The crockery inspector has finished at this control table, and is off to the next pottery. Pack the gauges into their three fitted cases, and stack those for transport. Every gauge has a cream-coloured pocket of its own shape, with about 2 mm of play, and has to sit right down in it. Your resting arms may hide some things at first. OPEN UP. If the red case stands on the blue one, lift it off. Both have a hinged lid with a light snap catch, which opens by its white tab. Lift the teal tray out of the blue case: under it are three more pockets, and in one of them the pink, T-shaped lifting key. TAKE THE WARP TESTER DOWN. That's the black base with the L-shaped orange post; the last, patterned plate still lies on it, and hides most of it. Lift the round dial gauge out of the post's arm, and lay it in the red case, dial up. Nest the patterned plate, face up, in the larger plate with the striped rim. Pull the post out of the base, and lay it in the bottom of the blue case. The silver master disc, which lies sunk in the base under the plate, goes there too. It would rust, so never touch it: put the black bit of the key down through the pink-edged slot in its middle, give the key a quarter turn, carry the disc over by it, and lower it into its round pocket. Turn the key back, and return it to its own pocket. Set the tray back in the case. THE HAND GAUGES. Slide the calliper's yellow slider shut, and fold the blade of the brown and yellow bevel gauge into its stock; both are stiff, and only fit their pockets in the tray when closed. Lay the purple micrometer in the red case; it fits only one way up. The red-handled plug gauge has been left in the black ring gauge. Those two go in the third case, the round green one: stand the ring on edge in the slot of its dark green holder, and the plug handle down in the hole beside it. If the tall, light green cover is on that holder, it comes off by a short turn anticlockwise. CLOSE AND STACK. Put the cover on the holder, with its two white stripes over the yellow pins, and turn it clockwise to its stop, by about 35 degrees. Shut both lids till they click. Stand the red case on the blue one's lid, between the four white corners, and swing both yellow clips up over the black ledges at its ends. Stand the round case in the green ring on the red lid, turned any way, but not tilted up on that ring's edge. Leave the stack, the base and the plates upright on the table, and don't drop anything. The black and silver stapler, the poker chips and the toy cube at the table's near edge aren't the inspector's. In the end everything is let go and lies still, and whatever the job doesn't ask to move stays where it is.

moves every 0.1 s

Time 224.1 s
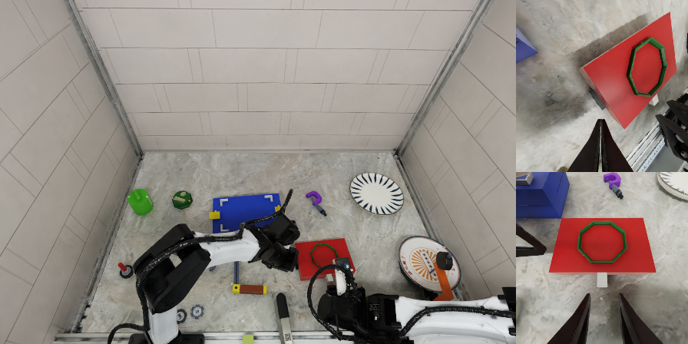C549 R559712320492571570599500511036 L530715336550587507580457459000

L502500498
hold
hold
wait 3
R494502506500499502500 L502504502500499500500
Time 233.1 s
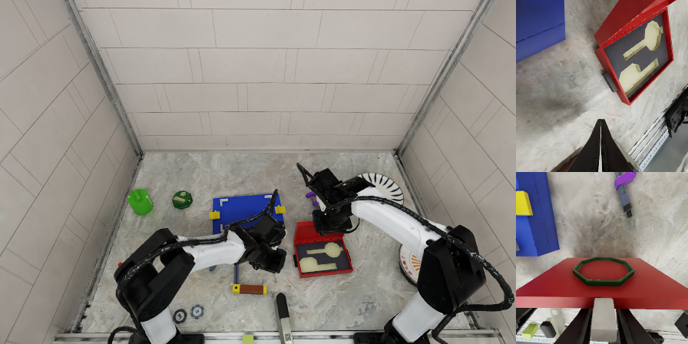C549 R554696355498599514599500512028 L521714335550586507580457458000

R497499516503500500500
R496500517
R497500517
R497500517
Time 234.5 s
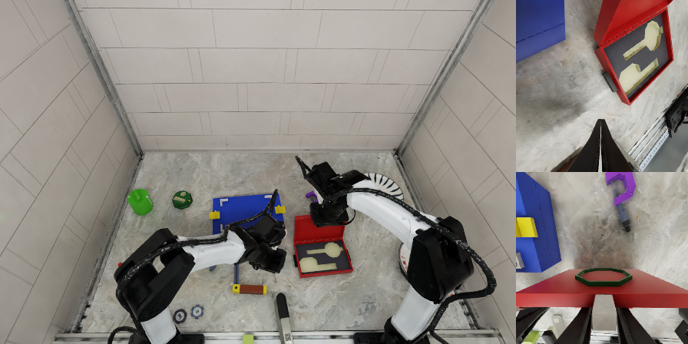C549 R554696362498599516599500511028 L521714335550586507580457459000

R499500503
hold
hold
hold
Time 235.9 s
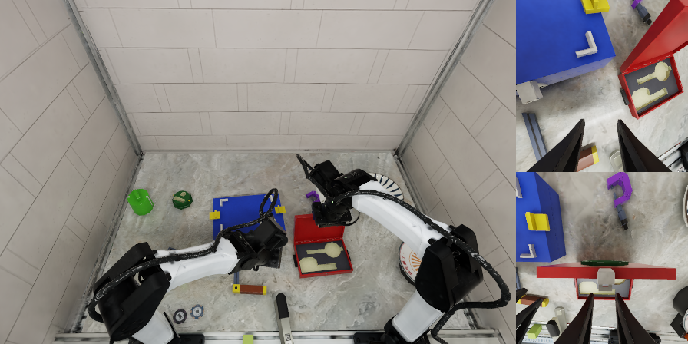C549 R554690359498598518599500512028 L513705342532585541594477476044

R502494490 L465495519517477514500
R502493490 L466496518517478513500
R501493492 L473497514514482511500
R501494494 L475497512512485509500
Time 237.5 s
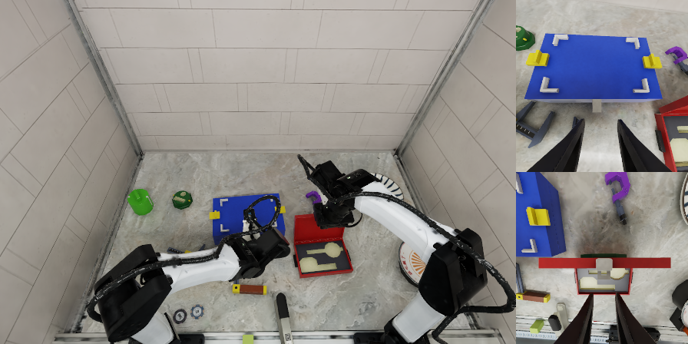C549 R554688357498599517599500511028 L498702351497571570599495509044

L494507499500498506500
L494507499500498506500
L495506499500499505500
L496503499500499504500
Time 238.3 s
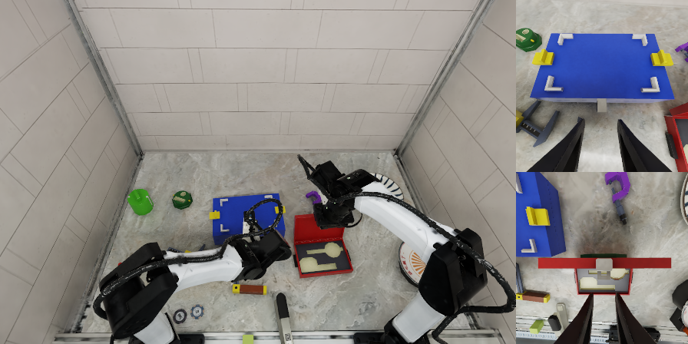C549 R554688356498599517599500511028 L496703351492571570599501511044

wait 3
L502499501
hold
hold
L501499501
L501499501
L502499501
L501499501
hold
L501499501
L501499501
L502502507501501499500
L503504512
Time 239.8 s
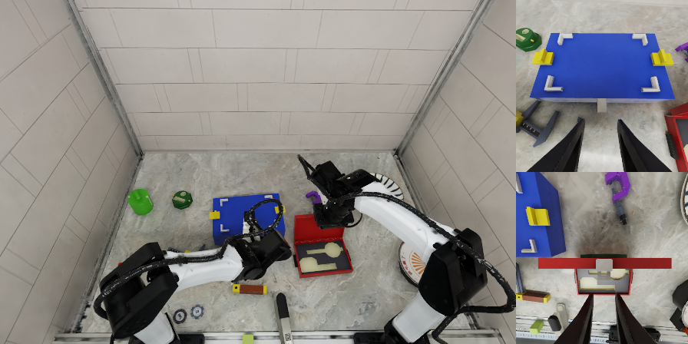C549 R554689357498599517599500511028 L496704351492571570599501511044

L503504512
L501506512
L501506512
L501506511
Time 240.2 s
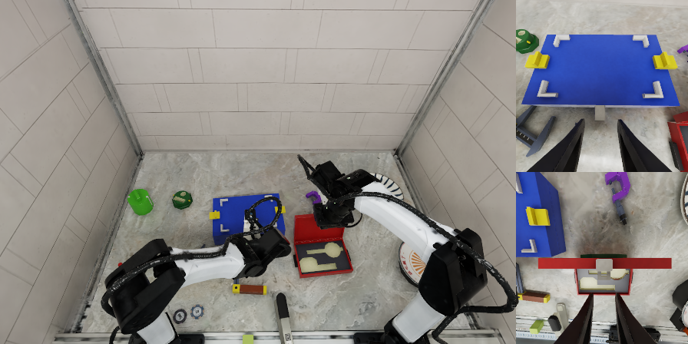C549 R554689357498599517599500511028 L497706355492570571599501511044

L500508509
L499508507
L498510506499500500500
L496512505
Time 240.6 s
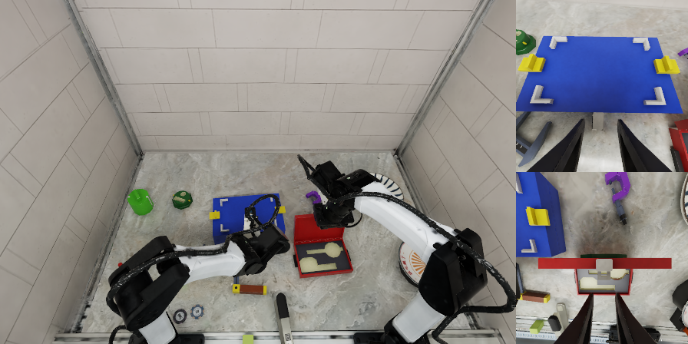C549 R554689357498599517599500511028 L497706357492569572599500511044

L496511503
L496507503
L497505501
L497505500
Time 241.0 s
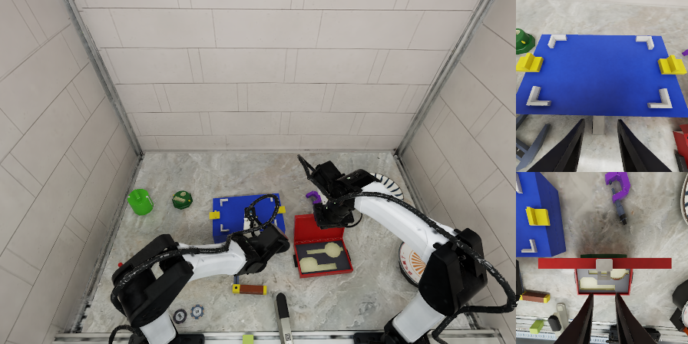C549 R554689357498599517599500511028 L497708358491569571599500512044

L497505499
L497506499
L497505499
L497505499
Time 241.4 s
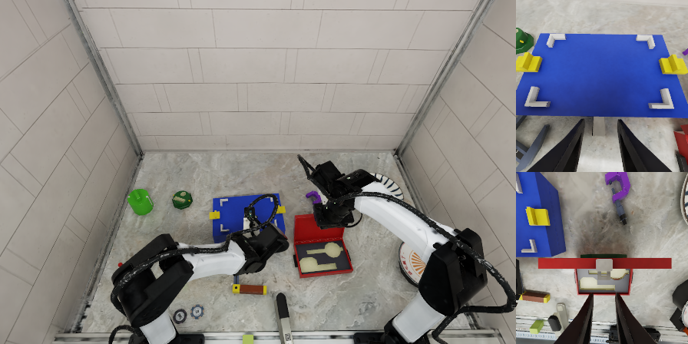C549 R554689357498599517599500511028 L496708358492570571599500511044

L498503499
L499502499
hold
hold
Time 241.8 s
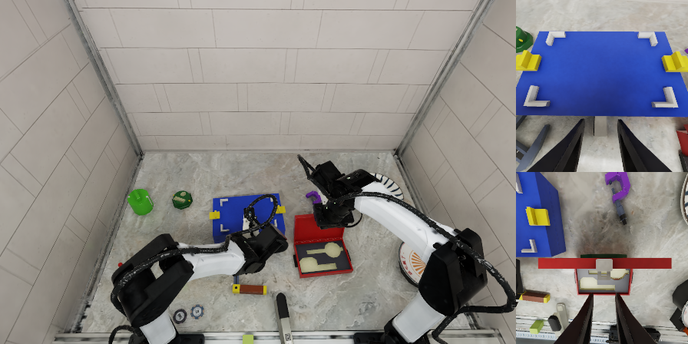C549 R554689357498599517599500511028 L496709358492570571599501511044

L500500500500500500467
L500500500500500500467
L500500500500500500481
hold
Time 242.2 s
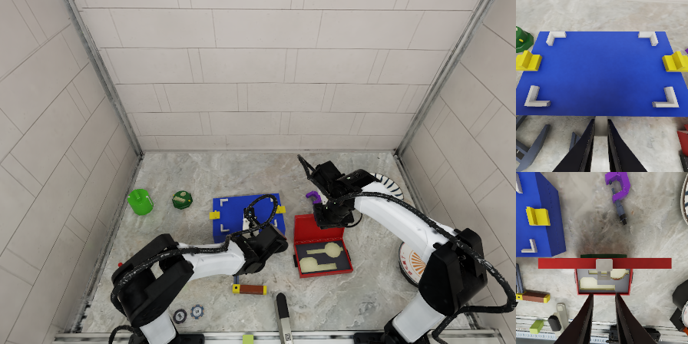C549 R554689357498599517599500511028 L496709358492570571599501511016

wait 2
L500500500500500500506
hold
L498499495492501500500
L495498490483501501500
L495490491476501500500
L495483492472502501500
L495478495476502501500
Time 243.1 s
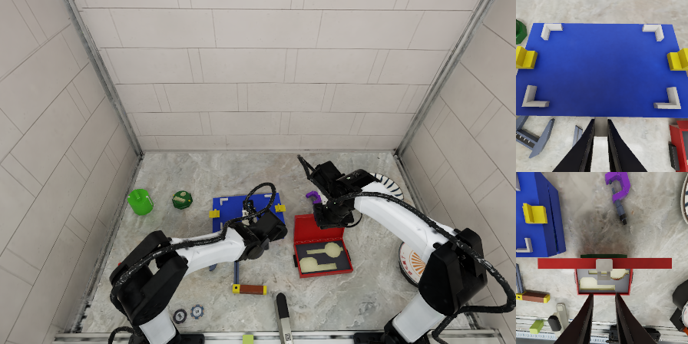C549 R554689357498599517599500511028 L496705358493582557599500511016

L495478497480502501500
L494473504487502502508
L493466510492502503500
L493457520498502504500
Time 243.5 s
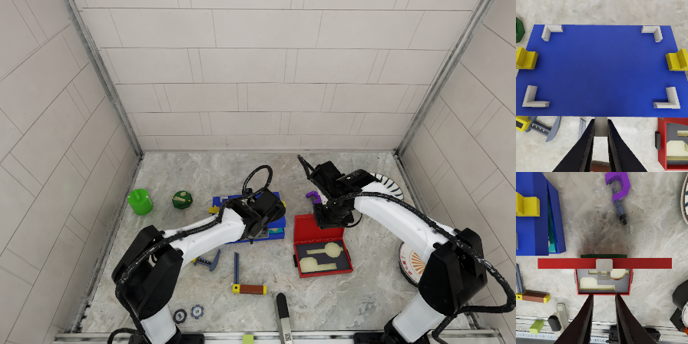C549 R554689357498599517599500511028 L495698360495589545599500511016

L493450529502502504500
L492450538505502504500
L493452543507502503500
L493459546507502503500
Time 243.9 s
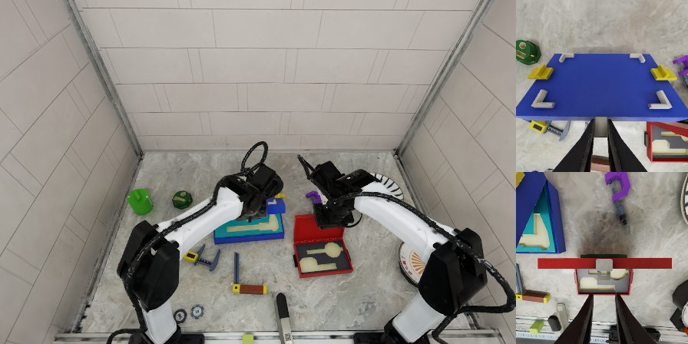C549 R554689357498599517599500511028 L494686370495589546600501510016

L494464548507502503500
L495473540507502503500
L496478540506501502500
L496482541506501502500
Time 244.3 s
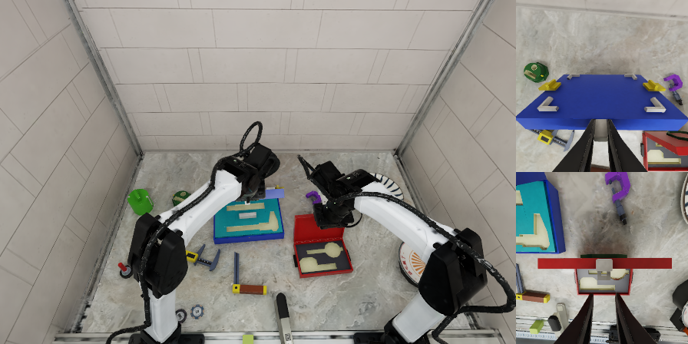C549 R554689357498599517599500511028 L493678382494587550600501509016

L496484539505501502500
L496488542505501501500
L496492542504501502500
L497494537504501501500
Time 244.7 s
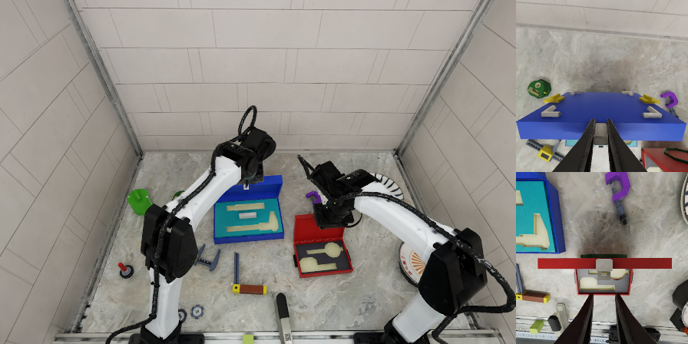C549 R554689357498599517599500511028 L492675396494584554600500510016

L497498536503501501500
L498501533502501501500
L498502534502501501500
L499502523
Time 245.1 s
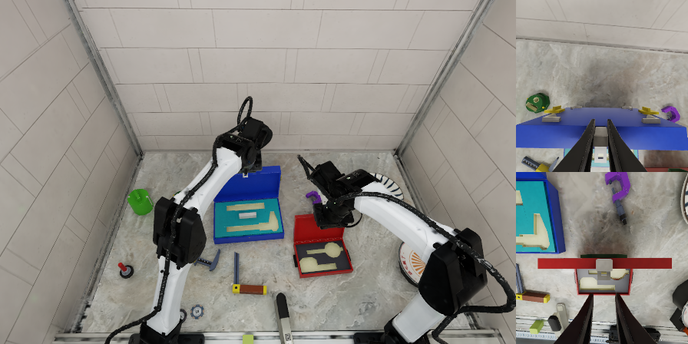C549 R554689357498599517599500511028 L491675407494582557599500510016

L499502516501501501500
L500502513
L500503516502500500500
L500502513
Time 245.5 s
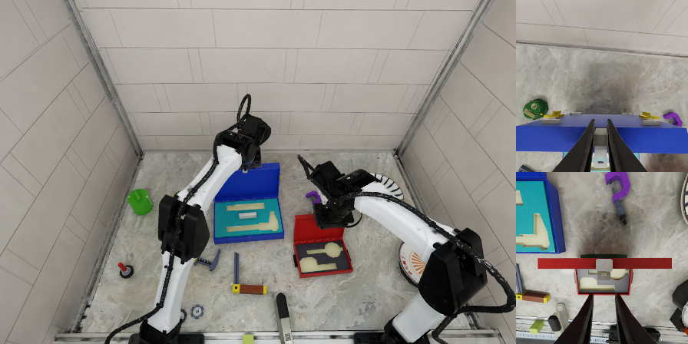C549 R554689357498599517599500511028 L490676411494582557600500510016

L500502510
L500502511
L500503512
L500502512
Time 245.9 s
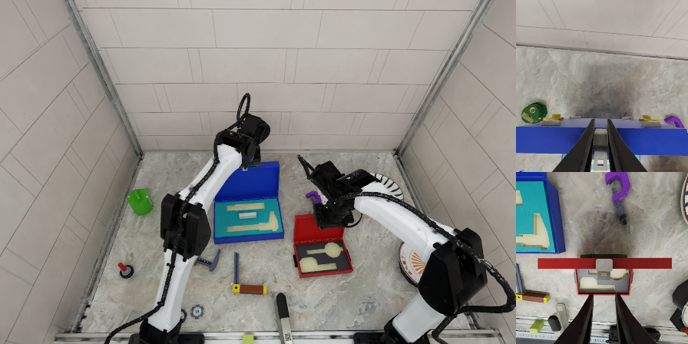C549 R554689357498599517599500511028 L490677414494581558599500510016

L500502510
L500501509501500500500
L500500506
L500499503
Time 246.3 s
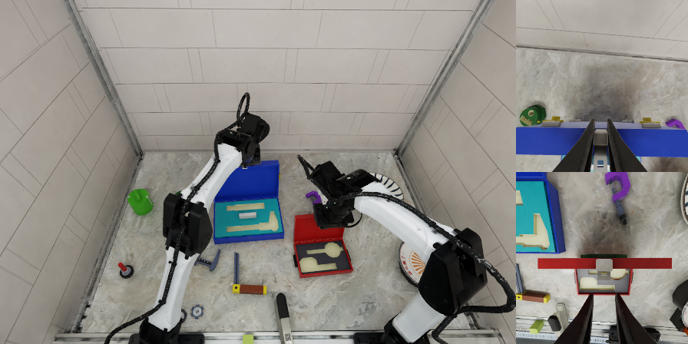C549 R554689357498599517599500511028 L490678416494581558599500510016

L500499503
L501499503
L500499503
L500499503
L501499503
L501499503
L501499502
L501498500
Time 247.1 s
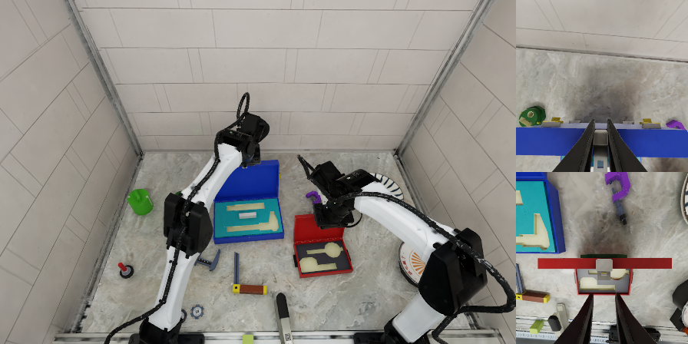C549 R554689357498599517599500511028 L490678417494581559599500510016

L501498500
L501498500
L501498500
L501498500
L501498500
L501498500
L501498500
hold
L500498500
L500498500
L500498500
hold
L499498500
L499498500
hold
R492489502503502499540 L500498500500500500518
R485478504506503499540 L500498500500500500518
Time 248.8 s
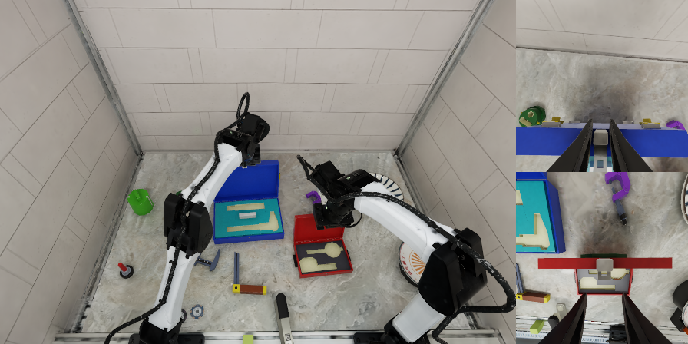C549 R553688356498598517599500511057 L490678417494581559599500510028

R473470508509503499540 L500494495499500500527
R466467513513504500522 L500493489498500501517
R467471514513505500512 L500491485496499502509
R467481516513506501500 L498486483497499501500
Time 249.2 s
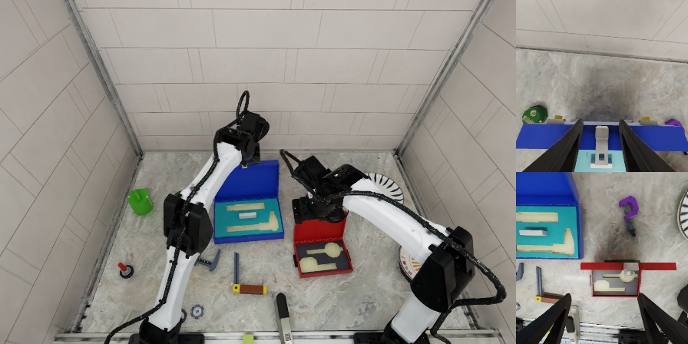C549 R542680359497596527599500511088 L490675416494581559599500510049

R465487518513506501500 L500482483
R461490521515505503500 L500487481496499501500
R467490520514504503500 L500486483497499501500
R466493522515504505500 L500481484
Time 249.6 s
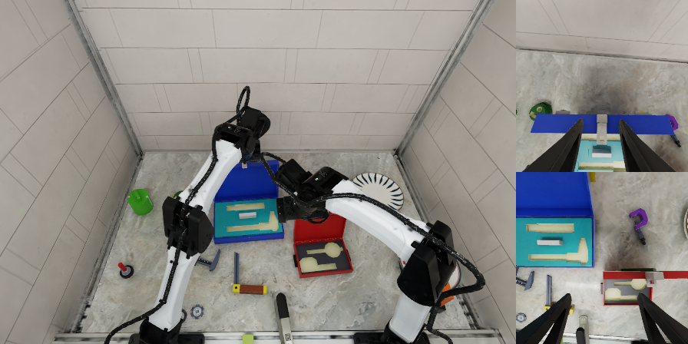C549 R531681362498594534600499510088 L490670413494581559600501510049

R464495524516504505500 L499487484497499501500
R456499525517503506500 L499488481496499501500
R464496521515503505500 L499489485497499501500
R476495514510502504500 L498496491498499500500
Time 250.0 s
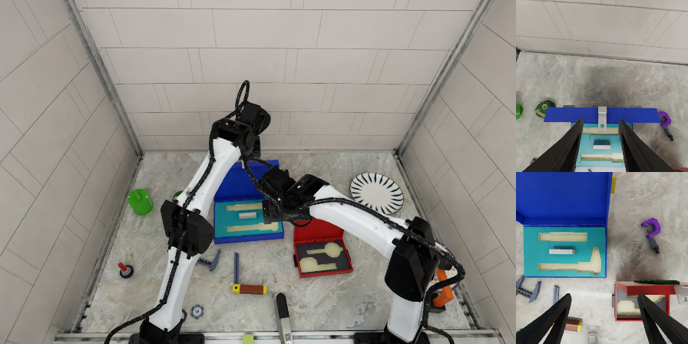C549 R522686365496591542599499510088 L490664411494580560600500509049

R488493508506501502500 L496499497499499500500
R486494510508501503500 L492500497
R480497512510501503500 L487498495498500500500
R472502515512502504500 L483495491
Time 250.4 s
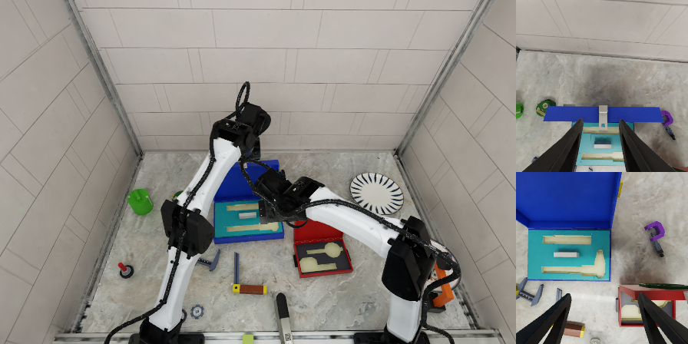C549 R518687366495589545599500511088 L489667410493582557600502509049

R468507516513503504500 L476486489499502499500
R475507514511503503500 L477478490502502498500
R482504510508502502500 L483476492504501497500
R484501511509503503500 L485481493504502497500
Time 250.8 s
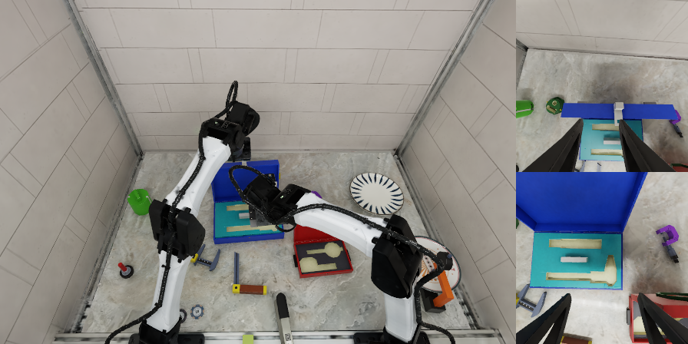C549 R512691367495587549599500511088 L482664408492582557600503510049

R482502513510503503500 L484489492502503497500
R476507514512503504500 L476494490501504497500
R472511514513503504500 L470492489501504497500
R470512515514503504500 L465490487503505497500
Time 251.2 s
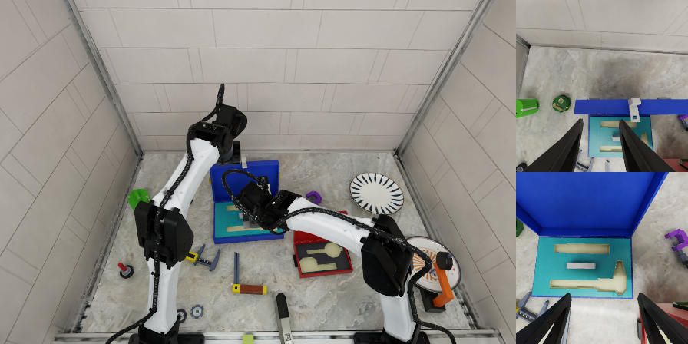C549 R506696369494583555599500511088 L474666406493583555600503508049

R470511516514504504500 L463489486504506497500
R471510516514504504500 L463492485504507497500
R474508514513504504500 L464495486503507497500
R476505512511503504500 L465498486502507498500
